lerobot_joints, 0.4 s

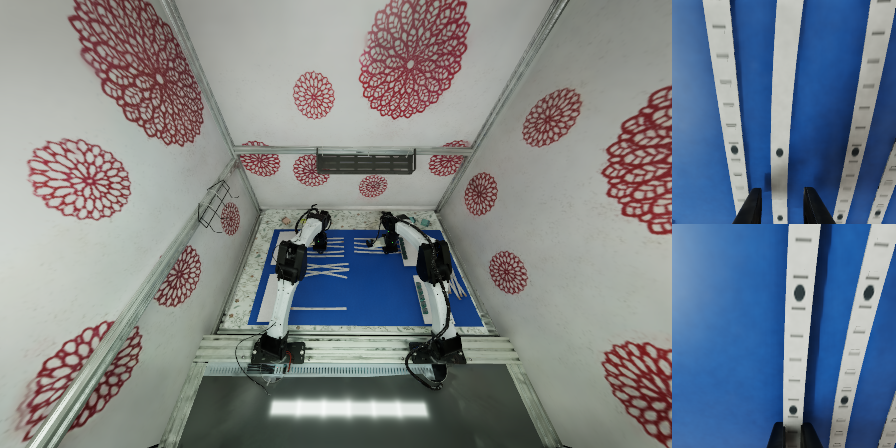R joints 15 138 117 -70 -1 -74, 449 -184 22, 0 0 -100, 100 -2 0, 8. L joints -17 142 124 -73 0 -107, 455 165 25, 0 0 -100, 100 1 0, 24. Camera -94 83 881, 65 0 -76, 0 -100 0
{"right_j1.pos": 15.0, "right_j2.pos": 138.2, "right_j3.pos": 116.7, "right_j4.pos": -69.9, "right_j5.pos": -0.8, "right_j6.pos": -74.0, "right_grip.pos": 9, "left_j1.pos": -16.7, "left_j2.pos": 142.2, "left_j3.pos": 124.0, "left_j4.pos": -73.1, "left_j5.pos": 0.0, "left_j6.pos": -107.5, "left_grip.pos": 25}

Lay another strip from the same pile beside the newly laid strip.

{"right_j1.pos": 15.1, "right_j2.pos": 137.7, "right_j3.pos": 116.6, "right_j4.pos": -70.0, "right_j5.pos": -0.6, "right_j6.pos": -74.0, "right_grip.pos": 25, "left_j1.pos": -16.7, "left_j2.pos": 142.1, "left_j3.pos": 124.0, "left_j4.pos": -73.1, "left_j5.pos": 0.0, "left_j6.pos": -107.5, "left_grip.pos": 25}
